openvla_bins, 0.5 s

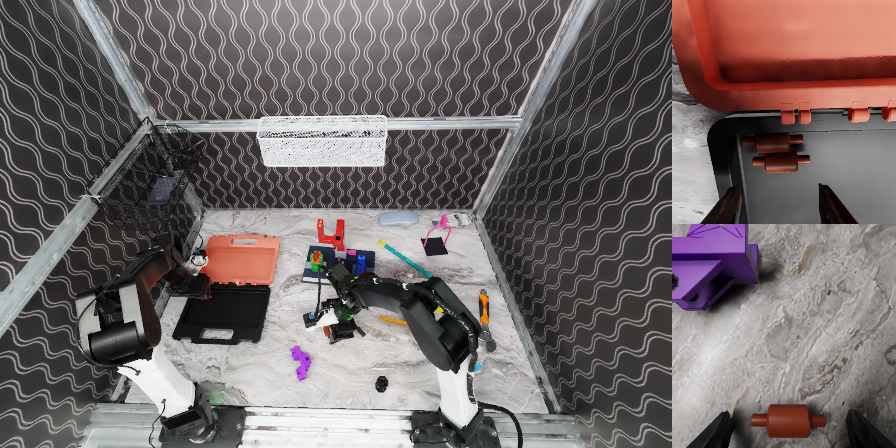R -22 316 856, -44 70 56, -34 -71 62, 74. L -433 220 904, 3 56 83, 100 3 -6, 52. Camera 870, -3 -66 -75

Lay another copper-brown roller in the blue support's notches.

128 127 128 128 128 128 199 128 128 128 128 128 128 140
